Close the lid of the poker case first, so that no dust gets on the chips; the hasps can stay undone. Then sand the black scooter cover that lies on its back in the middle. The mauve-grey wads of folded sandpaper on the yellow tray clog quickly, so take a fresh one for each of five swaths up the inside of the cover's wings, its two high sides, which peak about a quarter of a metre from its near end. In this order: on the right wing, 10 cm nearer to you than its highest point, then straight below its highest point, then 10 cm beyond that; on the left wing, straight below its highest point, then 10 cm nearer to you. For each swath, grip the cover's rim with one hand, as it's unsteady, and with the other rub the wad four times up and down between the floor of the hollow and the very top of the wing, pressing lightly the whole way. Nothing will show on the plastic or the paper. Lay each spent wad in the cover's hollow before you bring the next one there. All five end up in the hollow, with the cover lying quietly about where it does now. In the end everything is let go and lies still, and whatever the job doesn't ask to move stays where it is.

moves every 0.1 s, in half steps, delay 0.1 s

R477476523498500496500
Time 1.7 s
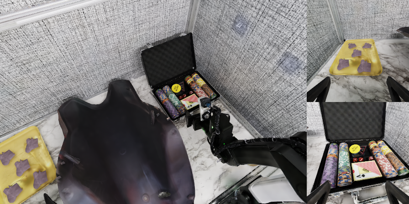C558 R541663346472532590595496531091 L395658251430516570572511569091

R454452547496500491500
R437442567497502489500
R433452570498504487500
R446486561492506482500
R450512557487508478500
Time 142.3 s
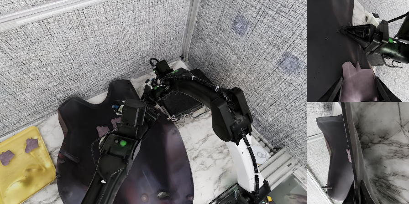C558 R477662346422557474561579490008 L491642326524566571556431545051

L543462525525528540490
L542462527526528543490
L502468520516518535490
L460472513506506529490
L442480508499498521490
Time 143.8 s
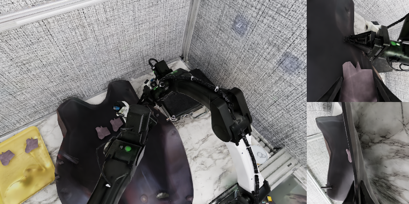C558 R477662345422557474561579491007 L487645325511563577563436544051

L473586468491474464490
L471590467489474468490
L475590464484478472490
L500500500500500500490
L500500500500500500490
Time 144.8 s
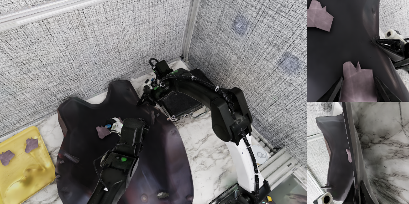C558 R477662346422557474561579491007 L481657321507564577543429555051

L499490502
L495486501
L489484498
L489484498
L489484498
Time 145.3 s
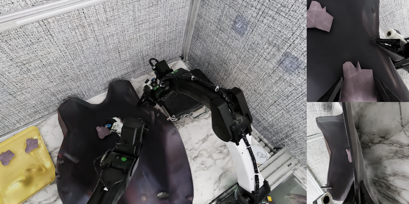C558 R477662346422557474561579491007 L481657321507564577544429555051

L495484497
L495484497
L495484497
L495484497
L495486497
L497486498
L497486498
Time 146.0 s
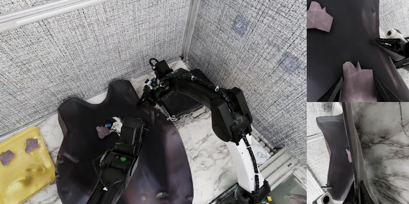C558 R477662346422557474561579491007 L480657321507564576546430555051

L499486497
L498486499
L497488501
L497496501
hold
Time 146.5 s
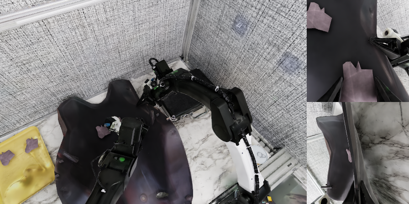C558 R477662346422557474561579490007 L480655321508563577546429554051

L497504501
hold
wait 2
L490522497502490485490
L481546493503482472490
L477570484495478469490
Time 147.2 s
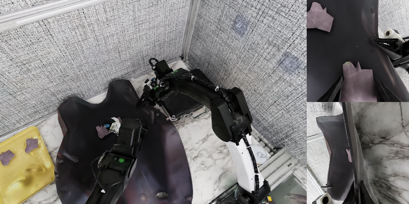C558 R477662346422557474561579490007 L479658320508564577543429555051

L481574484490480473490
L491558492492486479490
L488548493490488482490
L476550490484488484490
L459550483477488489490
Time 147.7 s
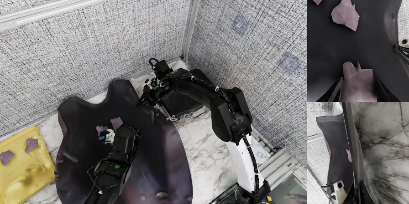C558 R477662346422557474561579490007 L474667316508566574528427562051

L452554474467490492490
L467550473470494496490
L475544471466500499490
L482534475465506500490
L481532477464508502490
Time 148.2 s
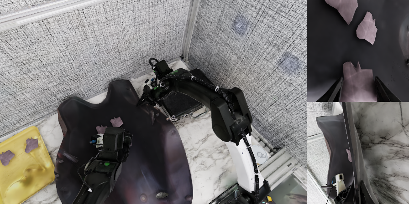C558 R477662346422557474561579490007 L466671313506575566522435572051

L484536479468508502490
L494530483476506502490
L504518489484506500490
L508514495488504500490
L507514500491504499490
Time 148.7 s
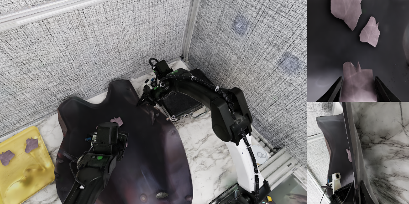C558 R477662346422557474561579491007 L463668311507580559524441577051

L505518499493502500490
L505520499493502500490
L504520500493502500490
L504520500493502500490
L504520500493502500490
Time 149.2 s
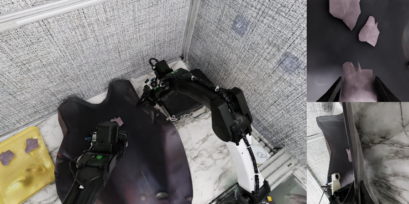C558 R477662346422557474561579491007 L463668312508581559525442577051

L504520498493502500490
L503516495
L504508498
hold
L502496504
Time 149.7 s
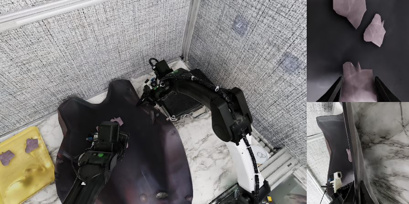C558 R477662346422557474561579491007 L463671311508583555525445579051

hold
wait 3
L508516495499502497490
L518532490496504495490
L544524500497508485490
L567514512501510475490
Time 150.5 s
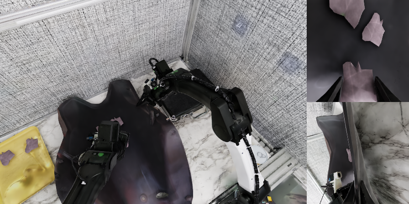C558 R477662346422557474561579491007 L464671312510583555525444579051

L565504513503508476490
L573490522506510478490
L583480528509514477490
L590452537516518481490
L584430538523518485490
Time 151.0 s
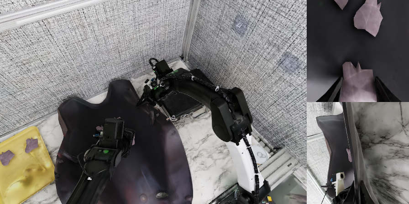C558 R477662346422557474561579491007 L472670315518581556525441577051

L567416535526518492490
L558410532527520497490
L557408529528524503490
L557408525530528508490
L555408521531528514490
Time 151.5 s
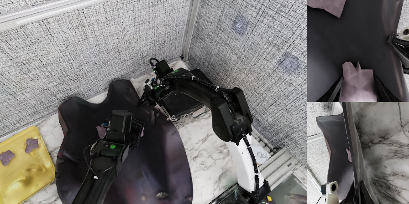C558 R477662346422557474561579490007 L481659321525574563531433567051

L552408519532528517490
L553412517532528521490
R496502500 L556416515531530523490
R496502500 L555424516530530527490
R496500500 L554432515528528528490
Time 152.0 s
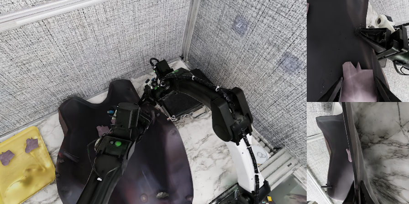C558 R478662346422557474561579490007 L487647325525568569549430551051

R496500500 L552444519526526531490
L549458520524526535490
L541472522523524539490
R500500504 L531480523523522544490
R500500504 L490486517513510538490
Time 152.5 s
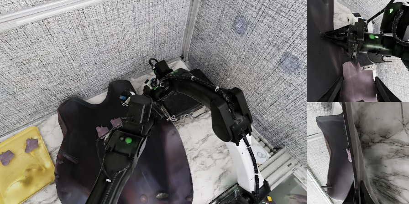C558 R477662345422557474561579491007 L496637329525561575570435530051

R500502504 L451488513503498530490
R500500504 L435490508497490521490
R501502505 L444512497489486514490
R501502505 L457536486482482510490
R501502505 L483562478478488510490
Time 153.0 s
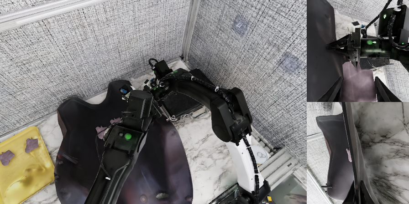C558 R477662345422557474561579491007 L491635330517564575579445529051

R501502505 L497572477479490508490
R502500504 L492572474488482493490
R502500504 L486570469495474476490
L477556468504468465490
L475564464500466461490
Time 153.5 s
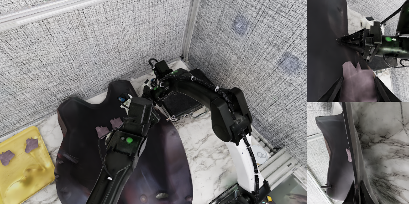C558 R477662345422557474561579491007 L489643327513566574574444537051

L475570467498466460490
L477574468497468459490
L473586468492468463490
L467596465487470467490
L470598461483472469490
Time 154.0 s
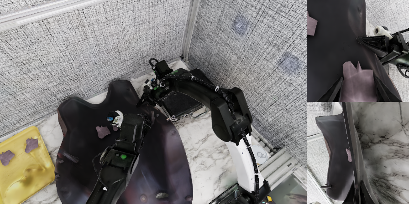C558 R477662346422557474561579490007 L482653324511560579550428548051

L473598459481476473490
L472588460480478474490
L467584465480478479490
L464572467479480481490
L460562469478484482490
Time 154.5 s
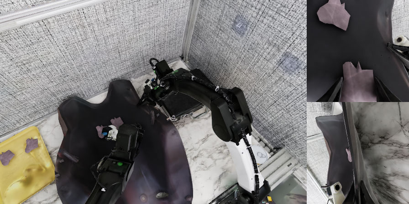C558 R477662346422557474561579490007 L477665319508564576531426559051

L450558463470488487490
L441550458467490492490
L456538465473492495490
L464528467472498497490
L467524465467500501490
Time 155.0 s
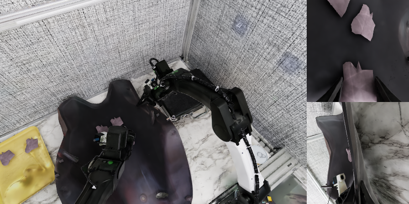C558 R477662346422557474561579490007 L468672315508574567524433570051

L464526463464502502490
L471526467470502503490
L483504478483504501490
L493484489493502500490
L495484492
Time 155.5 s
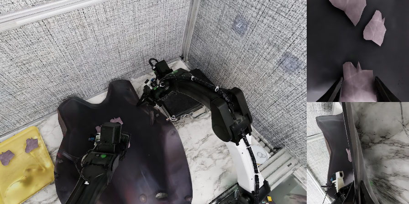C558 R477662346422557474561579490007 L464673312508582557525443578051

L495486497
L494488499
L494488499
L493488500
L493488500
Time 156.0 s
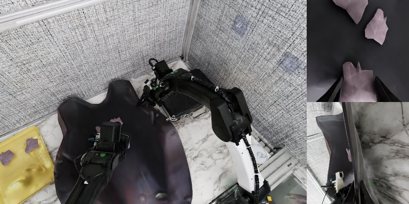C558 R477662346422557474561579490007 L464672311509583555525445580050

L495488501
L495488501
L497488501
L500488500
L502488501
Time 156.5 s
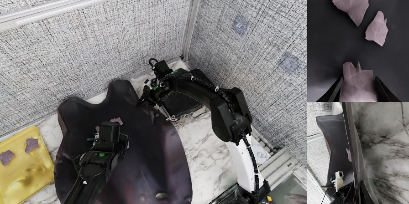C558 R477662346422557474561579490007 L463672311508583555525445580050

L500488500
L500490500
L500490500
L500492500
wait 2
L501504498
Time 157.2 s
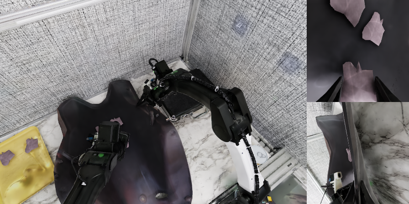C558 R477662345422557474561579490007 L463671311509583556525444579050

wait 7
L506518494497504498490
L513532489495506497490
L541526501496510486490
L566514514500512477490
L562506520502510478490
L570496532505510480490
L573492538508510482490
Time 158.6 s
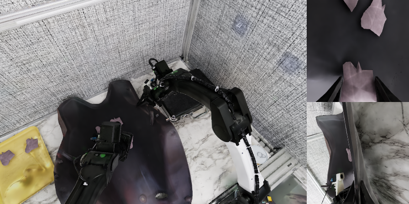C558 R477662345422557474561579491007 L469670311518581555525442578050

L569472545514512488490
L565454548518514492490
L555442544520516498490
L550442541521518503490
L544452531520522509490
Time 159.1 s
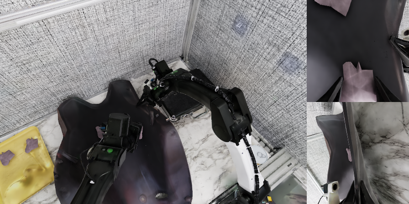C558 R477662345422557474561579491007 L480659318526573563527432568050

L544456524518524513490
L542456523519524518490
L541450522522524522490
L539458521521524527490
L538468518519524530490
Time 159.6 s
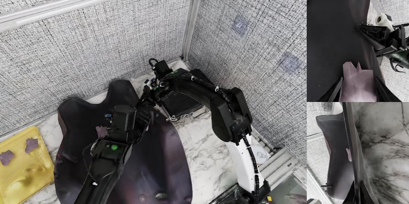C558 R477662345422557474561579491007 L487647323530566569541426553050

L534472520519522535490
L534476525518520536490
L534486529517520538490
L533500531516520540490
L527514532515518546490
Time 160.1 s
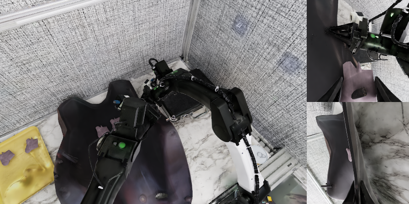C558 R477662345422557474561579491007 L494634326529560574561428534050

L523520532514516550490
L484518528507506544490
L447516522499496534490
L434520517493490524490
L444544509485486517490
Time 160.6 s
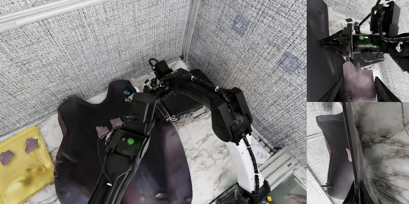C558 R477662345422557474561579491007 L495631328522560577577441524050

L463574497476484514490
L491594488472490512490
L505602487473492510490
L503600483483486493490
L497600477492476479490
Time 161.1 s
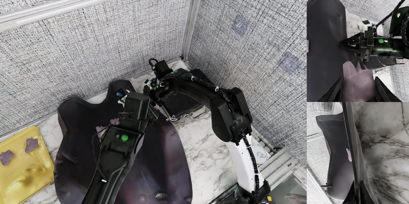C558 R477662345422557474561579491007 L488638327513569572579449535050

L485586477499468467490
L500500500500500500490
L500500500500500500490
L504496509496506507490
L501516505495504504490
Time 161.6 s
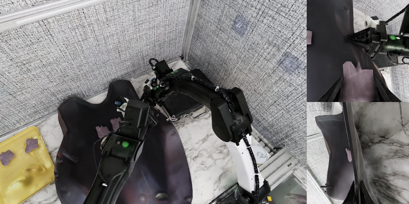C558 R477662346422557474561579491007 L487641324512568572575446539050

L504530500492502505490
L505526503494502503490
L506524506
L505522508
L507520509
